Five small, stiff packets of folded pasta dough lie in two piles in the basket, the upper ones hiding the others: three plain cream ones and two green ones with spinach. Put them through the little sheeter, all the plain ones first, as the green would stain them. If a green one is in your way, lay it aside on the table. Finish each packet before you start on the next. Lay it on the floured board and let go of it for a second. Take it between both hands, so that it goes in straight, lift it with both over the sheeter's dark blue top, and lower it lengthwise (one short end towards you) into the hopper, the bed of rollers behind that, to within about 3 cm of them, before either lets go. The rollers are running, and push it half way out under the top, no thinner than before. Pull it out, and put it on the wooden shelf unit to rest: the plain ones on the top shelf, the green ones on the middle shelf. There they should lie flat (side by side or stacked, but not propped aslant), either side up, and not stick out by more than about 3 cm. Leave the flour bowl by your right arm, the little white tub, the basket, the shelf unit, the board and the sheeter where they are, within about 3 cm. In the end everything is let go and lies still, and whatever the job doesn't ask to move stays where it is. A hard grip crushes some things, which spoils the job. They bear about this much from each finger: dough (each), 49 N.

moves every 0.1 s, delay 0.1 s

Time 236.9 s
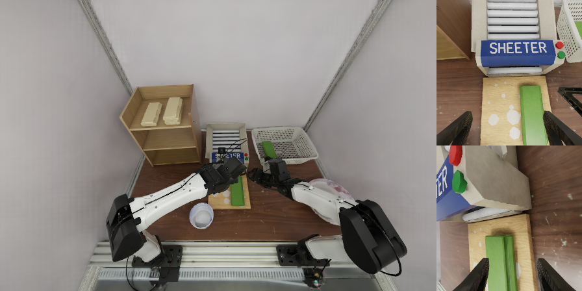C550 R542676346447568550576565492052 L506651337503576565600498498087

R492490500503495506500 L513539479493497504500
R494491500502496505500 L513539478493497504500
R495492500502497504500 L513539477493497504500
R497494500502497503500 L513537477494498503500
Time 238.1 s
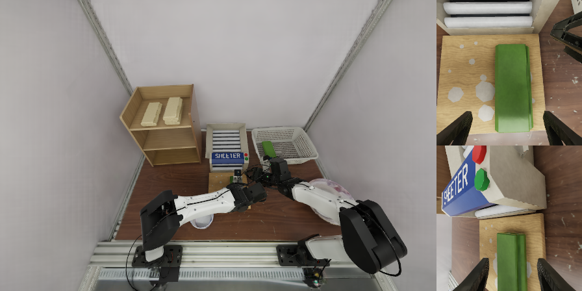C550 R540674346441564548572569497052 L521674323501584554600500499087

L499508494498499502500
L499511493498499503500
L499512493498499504500
L498510494498499504500
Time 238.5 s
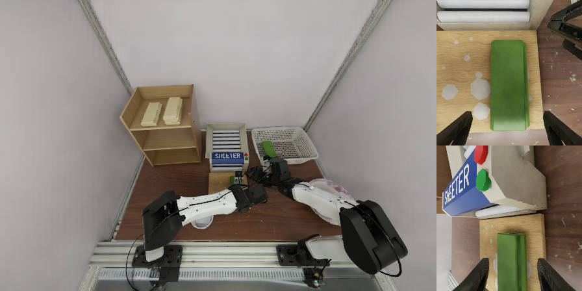C550 R540674346441564549572569497052 L523676322502585553600499499087

L497506496499499503500
L495504497499499503500
L493503498499499503500
L493503498499499503500
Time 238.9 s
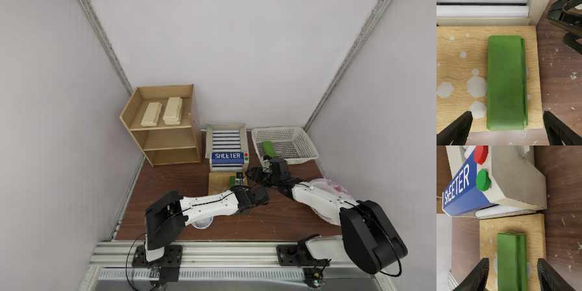C550 R540674346441564549572569497052 L523677322502585553600499499087

L493503498499499503500
L493503498499500503500
L494503498499500503500
L495503498499500503500
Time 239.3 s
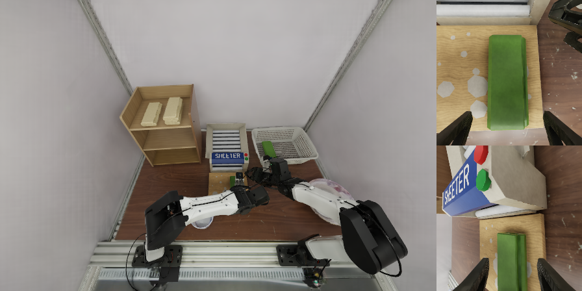C550 R540674346441564549572569497052 L523677321501585553600499499087

L496502499
L497502500
L499501500
hold
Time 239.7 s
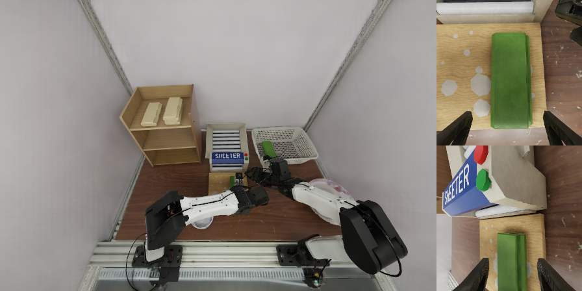C550 R540674346441564548572569497052 L522677321499585552600501499087

hold
hold
hold
hold
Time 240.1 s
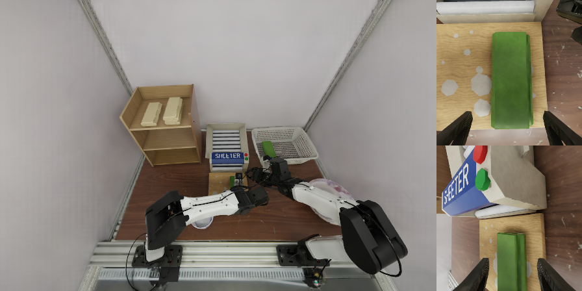C550 R540674346441564548572569497052 L522677321499586552600502499087

hold
hold
hold
hold
